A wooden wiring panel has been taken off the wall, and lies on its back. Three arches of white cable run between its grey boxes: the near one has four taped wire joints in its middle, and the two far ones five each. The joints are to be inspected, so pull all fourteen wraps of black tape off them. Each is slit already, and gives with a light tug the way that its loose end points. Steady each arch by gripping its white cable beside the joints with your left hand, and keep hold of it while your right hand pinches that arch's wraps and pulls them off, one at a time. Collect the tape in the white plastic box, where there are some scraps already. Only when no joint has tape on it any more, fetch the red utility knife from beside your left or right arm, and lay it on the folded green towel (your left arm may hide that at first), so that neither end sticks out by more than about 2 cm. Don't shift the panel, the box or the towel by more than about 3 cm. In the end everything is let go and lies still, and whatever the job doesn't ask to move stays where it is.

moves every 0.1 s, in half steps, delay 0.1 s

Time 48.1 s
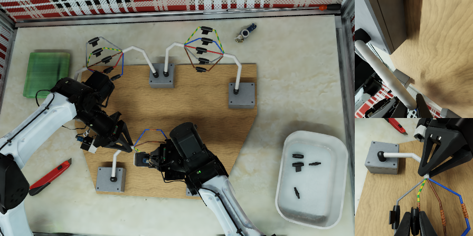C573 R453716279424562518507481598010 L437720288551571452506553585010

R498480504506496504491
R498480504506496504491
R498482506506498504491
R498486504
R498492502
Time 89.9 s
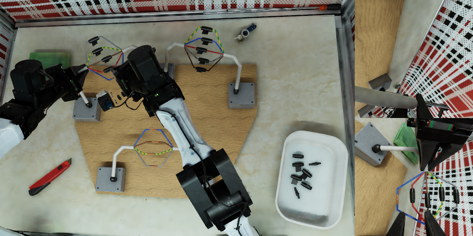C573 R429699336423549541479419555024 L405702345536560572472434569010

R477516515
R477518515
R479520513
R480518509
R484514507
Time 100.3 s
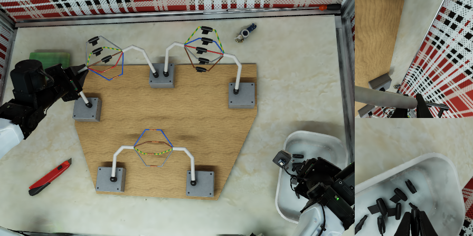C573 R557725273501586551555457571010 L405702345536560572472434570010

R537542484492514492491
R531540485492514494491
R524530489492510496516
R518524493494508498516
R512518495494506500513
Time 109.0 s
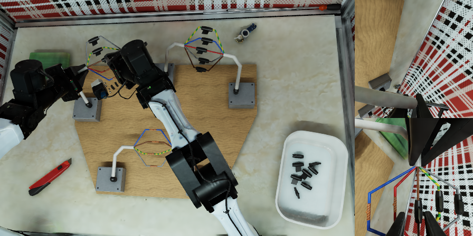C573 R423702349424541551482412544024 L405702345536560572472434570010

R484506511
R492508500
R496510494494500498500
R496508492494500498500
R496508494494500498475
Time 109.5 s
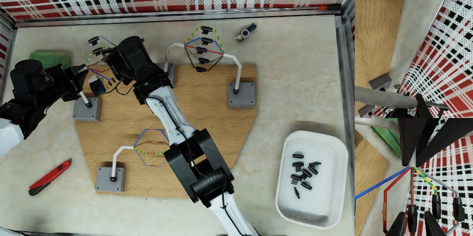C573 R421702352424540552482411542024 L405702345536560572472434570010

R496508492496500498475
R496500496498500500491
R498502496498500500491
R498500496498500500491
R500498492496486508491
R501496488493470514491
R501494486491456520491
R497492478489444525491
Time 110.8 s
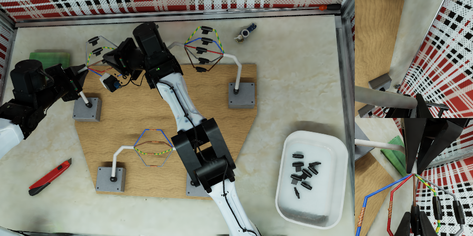C573 R421702350408531523482413545010 L405702345536560572472434570010

R523484475500492502491
R527482475500496500491
R527484477
R523480483
R521480487
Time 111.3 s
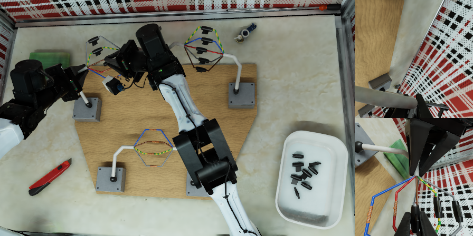C573 R422702347407530521482412545010 L405702345536560572472434570010

R520478491
R520474491
R520474493
R516474493
R510476496
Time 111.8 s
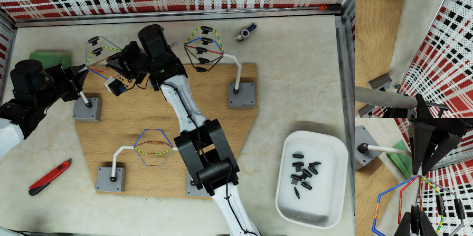C573 R424702346407531521481413546010 L405702345536560572472434570010

R502488496
R498500496
R498508498
R498508500
R498508500
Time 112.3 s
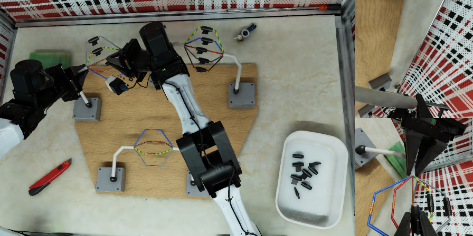C573 R425698346407530520482412544010 L405702345536560572472434570010

R498508500
R498506500
R500506500
R500506500
R500506502
R500504502
hold
R520496489498504498491
R539490478496506498491
R562484465492514496491
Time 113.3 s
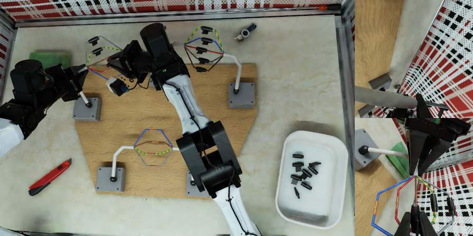C573 R426701344407531519481414546010 L405702345536560572472434570010

R576462466494522496491
R580454466496526496491
R579460468496528496491
R577476468492530494491
R577488470488530493491
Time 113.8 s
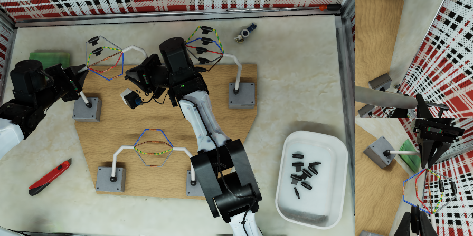C573 R440699334411538526482419556010 L405702345536560572472434570010

R579492470488530493491
R581494468486530493491
R582498464484530493491
R580500462482530493491
R582504460482530491491
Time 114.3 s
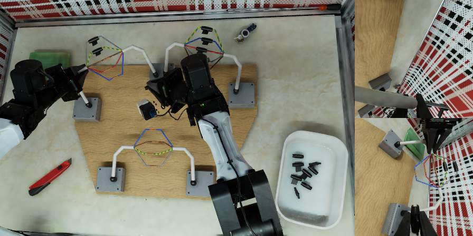C573 R456699325418544537488425565010 L405702345536560572472434570010

R580506458482530491491
R582510456480530491491
R582512456480530491491
R582514454480530491491
R582514452478530491491
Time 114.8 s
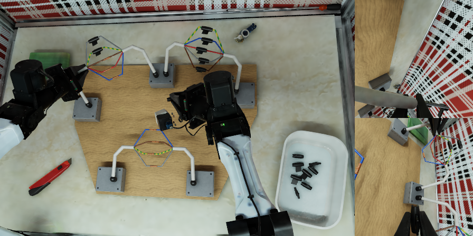C573 R471699315428552545496432573010 L405702345536560572472434570010

R582516450478530491491
R582518452478530491491
R582520448476528491491
R582522446476528491491
R579522444476528491491
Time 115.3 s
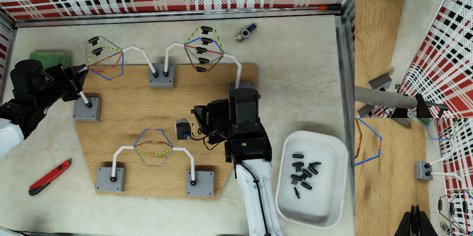C573 R487700306439561551506440580010 L405702345536560572472434570010

R579524442476526491491
R579524440475524489491
R579524440475524489491
R577526436475522489491
R575526434475522489491
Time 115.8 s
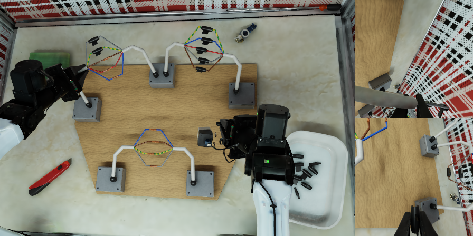C573 R503702297451569553519449584010 L405702345536560572472434570010

R573526434475522489491
R573526434475520489491
R573526432476520491491
R573528432476520491491
R569526433476520491491
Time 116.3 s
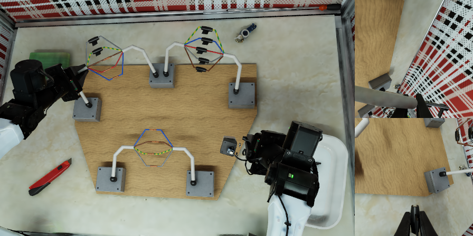C573 R519704286464577552532458585010 L405702345536560572472434570010

R567526433476518491491
R567524433476518491491
R567526433476518491491
R565528435476518491491
R565530437476518491491
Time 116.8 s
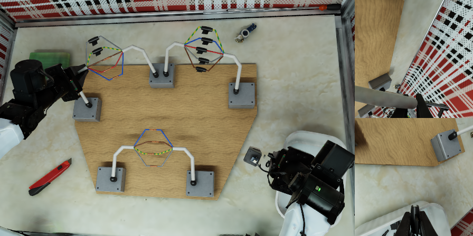C573 R534708275476585548544466583010 L405702345536560572472434570010

R561540437474518491491
R559548437474520493491
R555554435472520493491
R547566438472520493491
R541570444474518493491
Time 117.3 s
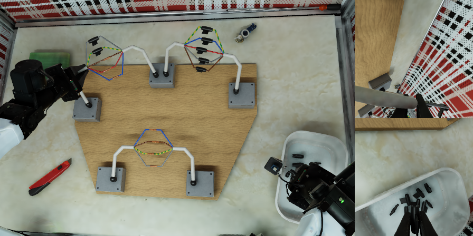C573 R547715265488591539556474578010 L405702345536560572472434570010

R538566452478516493491
R534552462482514493491
R531542471486510493491
R525538475488508495491
R519536475488508497491
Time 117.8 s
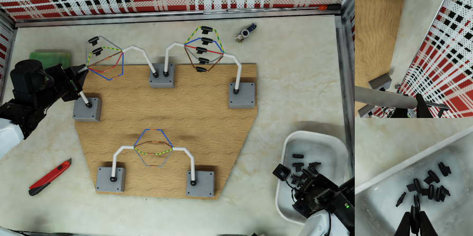C573 R553725258495595531563479575010 L405702345536560572472434570010

R511528479490506498491
R509522482490506498491
R509522484490506498491
R507524482490506500491
R505524482490506502491
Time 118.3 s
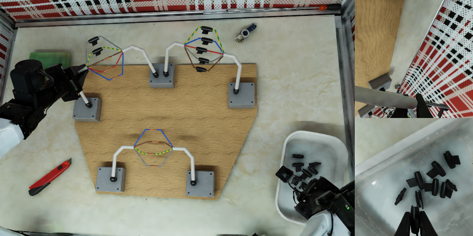C573 R555729256498596528565480573010 L405702345536560572472434570010

R505522480490506502491
R505522482490506502491
R503520482492506502491
R499516486492504502491
R497510486492504502491
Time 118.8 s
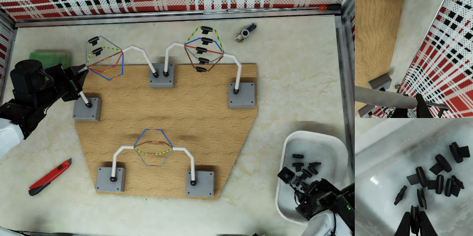C573 R557732255499596526566481572010 L405702345536560572472434570010

R497508488494502502491
R495508488494502504491
R495508488494502504491
R494508490494502504491
R494506492494502502491
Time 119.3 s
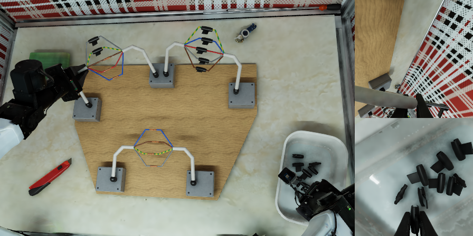C573 R557732254500597525567481572010 L405702345536560572472434570010

R494504494
R494502496
R496500498
hold
hold
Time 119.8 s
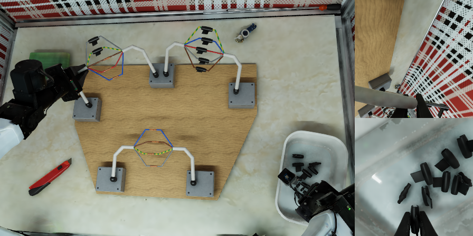C573 R557733253499597523568484572010 L405702345536560572472434570010

hold
R500502502502500500516
R500504502502498500516
R500504502502498500513
R502502502
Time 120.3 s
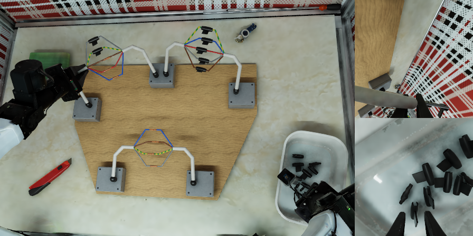C573 R556733252498597523568485571024 L405702345536560572472434570010

R496476506
R488454509506494500500
R469420525514482499500
R454392544524472499500
R429386561532464502500
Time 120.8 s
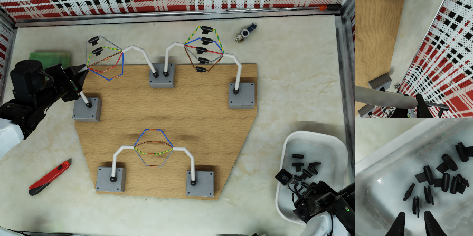C573 R554728253498597525566483573024 L405702345536560572472434570010

R411396564532462506500
R405422561529466511500
R411438558527472511500
R421448556524480509500
R427452558526482507500
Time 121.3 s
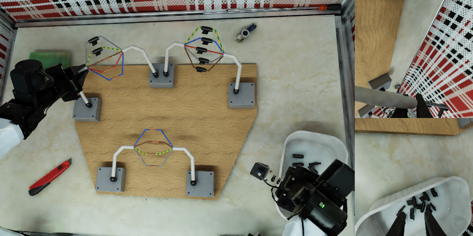C573 R538713264489592538547471584024 L405702345536560572472434570010

R429452561528484505500
R431454563530486505500
R431458567530486505500
R431462567530488507500
R431466567530488507500
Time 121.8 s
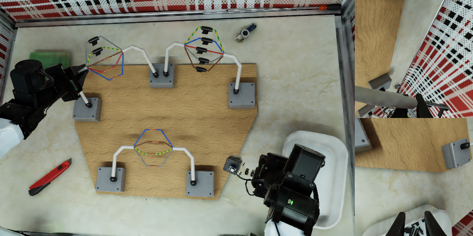C573 R522708273480587546534462586024 L405702345536560572472434570010

R431466567530488507500
R433462569532488504500
R435462573532488502500
R435464573532488502500
R435466575532488504500
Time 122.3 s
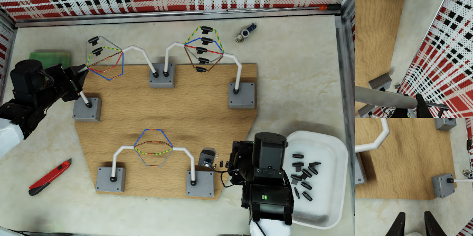C573 R507705283470580553523453585024 L405702345536560572472434570010

R433464575532488504500
R432460577534488504500
R430458577534488504500
R430452579538488506500
R428446582538488506500
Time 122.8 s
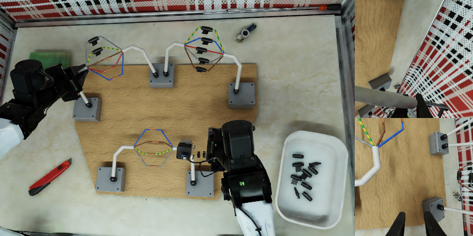C573 R492705292462574556513445582024 L405702345536560572472434570010

R426438584540486508500
R422432586542486508500
R420424588545484510500
R418422588545484510500
R418424586545484510500
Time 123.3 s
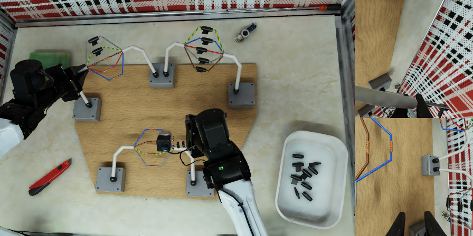C573 R478704302454567558504436577024 L405702345536560572472434570010

R416424584545482510500
R416424582545480510500
R416424580545480510500
R414422578545478510500
R409424574545476510500
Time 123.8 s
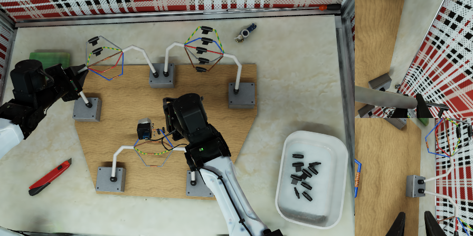C573 R464702314446558561498427568024 L405702345536560572472434570010

R409424572543476510500
R407426570543474512500
R407426568543474512500
R407428566543474512500
R407432564543474512500
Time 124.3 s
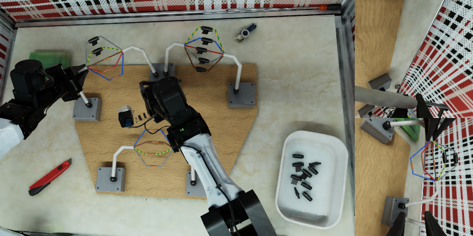C573 R448698326437548560491418557024 L405702345536560572472434570010

R409432562543474512500
R411434562541474510500
R434438543535480510500
R440442539533480510500
R446450537530482509500
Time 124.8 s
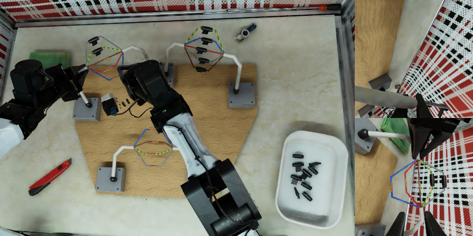C573 R434696336428539557487411544024 L405702345536560572472434570010

R444452541530482509500
R455456530526486509500
R463458524522490509500
R465458524522492509500
R465458528520492507500
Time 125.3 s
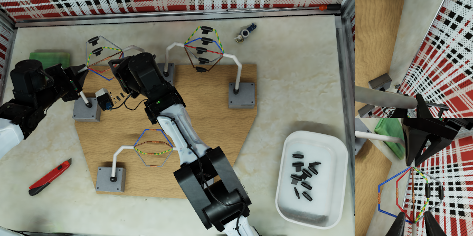C573 R428696341424535555486409538024 L405702345536560572472434570010

R469460525520494507500
R475462517518494507500
R479466515516494507500
R475468517516494507500
R473468521516496507500
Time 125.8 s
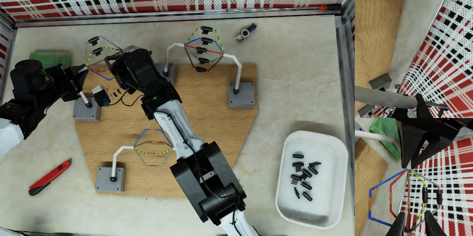C573 R426696344423533554486408536024 L405702345536560572472434570010

R477466519516496505500
R479464515516496505500
R483464513514496505500
R484468511514496505500
R486472509512496505500
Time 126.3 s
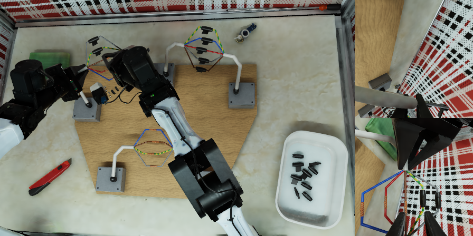C573 R424695345423532555486407535024 L405702345536560572472434570010

R486472509512496505500
R486472509512496505500
R486470509512496505500
R488472507512498505500
R490476504510498504500
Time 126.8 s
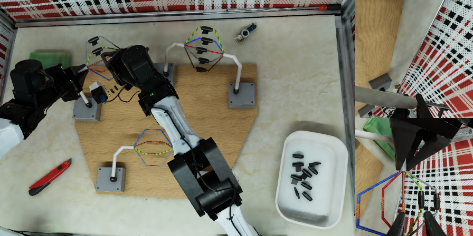C573 R423695346422531554486407533024 L405701345536560572472434570010

R494484502508498504500
R496490502
hold
hold
R502504500
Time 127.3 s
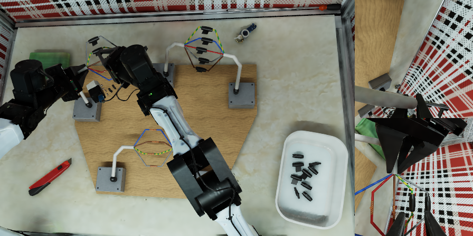C573 R422692347421527555488405529024 L405701345536560572472434570010

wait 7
R496514506
R488526511
R481528521
R475522527
R475504527
R475498527
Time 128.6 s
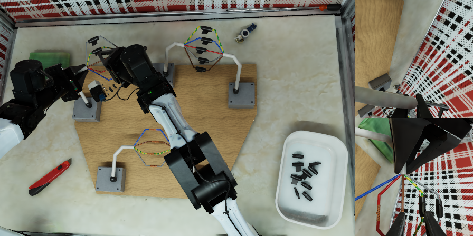C573 R420696349420527554488405529024 L405702345536560572471434569010

R475514525
R479512523496504496500
R489502519496504496500
R495496512
R498500504
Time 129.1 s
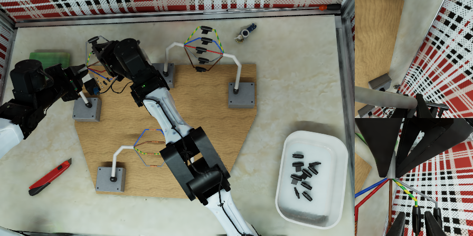C573 R416696354420526554488405528024 L405702345536560572471434569010

R500506502
R500508502
R500506502
R500504502498502498475
R498500502498502500475
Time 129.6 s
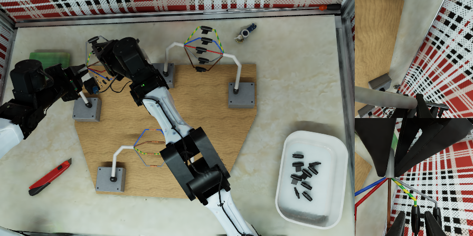C573 R416696354421527555487405529017 L405702345536560572471434569010

R498502500498500500491
R500502500500500500491
R500502500500500500491
R502500496498484506491
R504498492496468510491
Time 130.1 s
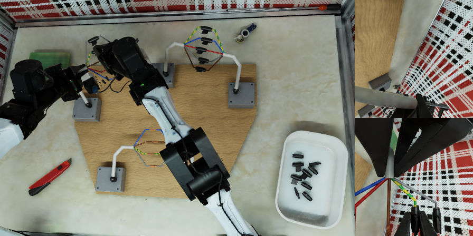C573 R416696354421528555487405529010 L405702345536560572471434569010

R503496486495454514491
R501494480495444516491
R505492476495444516491
R511490471497446514491
R515490471498464508491
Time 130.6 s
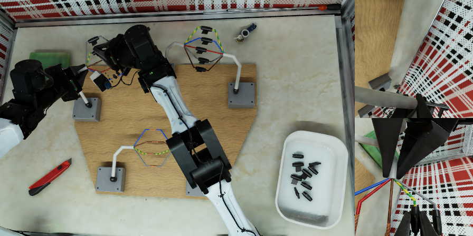C573 R416696354408522532488405530010 L405702345536560572471434569010

R521488471498478504491
R523488471498488502491
R527488471498492500491
R531486471496494500491
R529486473494496498491
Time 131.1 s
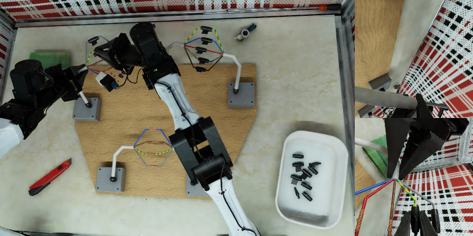C573 R417696352405519525488405528010 L405702345536560572471434569010

R521484481
R517468485
R515464487
R515464487
R516464489
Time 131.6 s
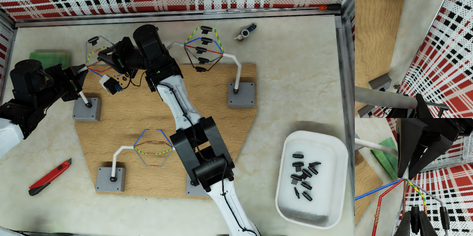C573 R419698350405521524487406531010 L405702345536560572471434569010

R514466491
R508472496504498502491
R504488496
hold
R498508498
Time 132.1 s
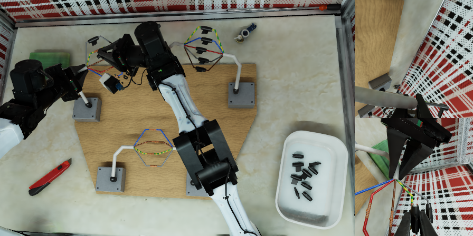C573 R420693349405519523488405529010 L405702345536560572471434569010

R498506500
R498504500
R498504500
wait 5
R520498491500502500491
R541494478498504498491
R565490467494512496491
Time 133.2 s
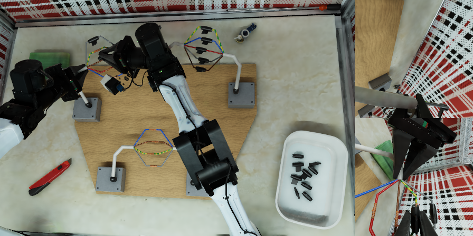C573 R421696348405521523487406532010 L405702345536560572471434569010

R579470468498518496491
R583460472500522496491
R581466476500524496491
R581482476496526494491
R583496476494526492491
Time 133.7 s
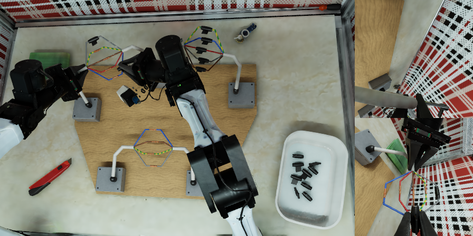C573 R437694338409527530486409540010 L405702345536560572471434569010

R583500478492528490491
R585500476490528490491
R585502474488528491491
R585508472488526491491
R585512472486526491491
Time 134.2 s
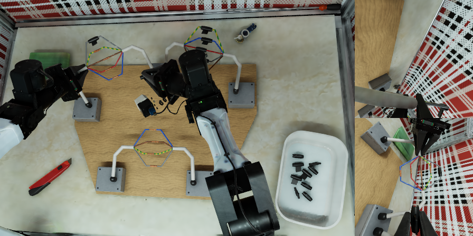C573 R453694331416534542488413547010 L405702345536560572471434569010

R585516470484526491491
R585518468483526489491
R584516466483526489491
R584518466483526489491
R586520466483526489491
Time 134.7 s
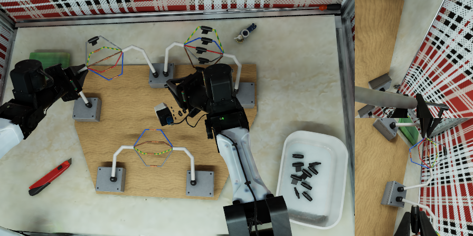C573 R470696324425543551491417556010 L405702345536560572471434569010

R586524464483524489491
R584524462481524489491
R584526460481524489491
R584526460481524489491
R584528458481522489491
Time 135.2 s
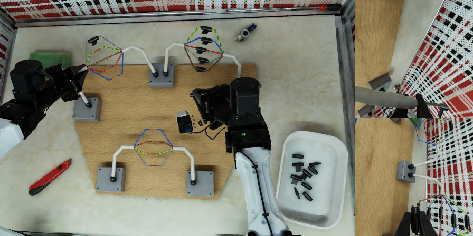C573 R487697317437551558496423563010 L405702345536560572471434569010

R584528458481522489491
R584528454479522489491
R580528454479522489491
R580528452479522489491
R580530450477522489491
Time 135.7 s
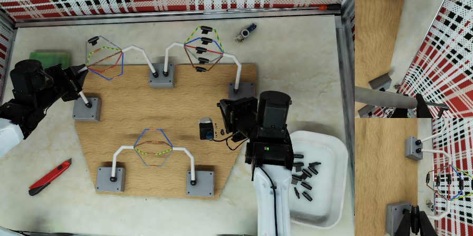C573 R504699310450559563503428569010 L405702345536560572471434569010

R580532450477520489491
R580532450477520489491
R580532448478520491491
R578530448478520491491
R576530446480520491491
